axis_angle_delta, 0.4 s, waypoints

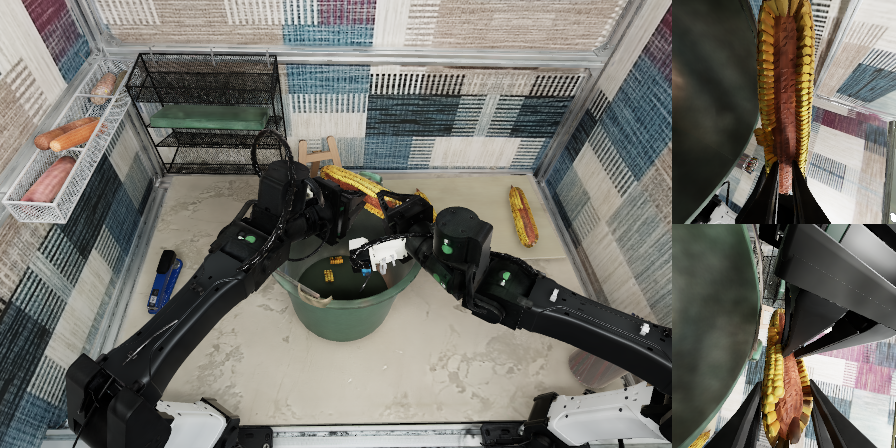R 314 -7 347, 87 47 -17, 9 18 98, 47. L 331 40 347, 60 -73 -31, 37 -9 93, 13. Camera -147 94 885, 62 -2 -79, -2 -100 1

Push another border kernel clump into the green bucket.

right position: -0.2 0.3 0.1; rotation: 0.22 0.05 0.97 1.6; gripper: 0.3
left position: 0.5 -0.3 -0.2; rotation: 0.70 0.55 0.46 0.7; gripper: 2.4
